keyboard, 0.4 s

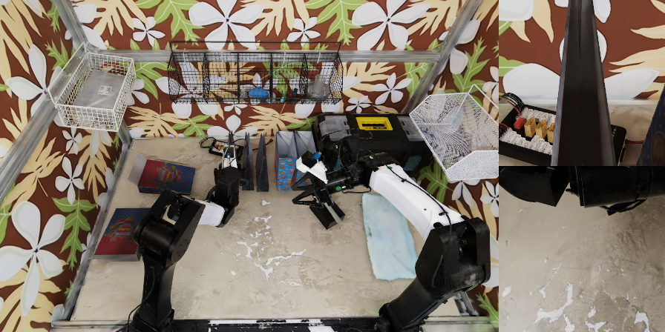R 136 659 425, -87 50 -3, 10 25 96, 52. L -62 746 621, -2 16 99, 100 0 2, 26. Camera 878, 0 78 62, 100 0 0

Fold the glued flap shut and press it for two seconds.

R> a12 r1 w3 q2 z28 L> a4 s8 z41
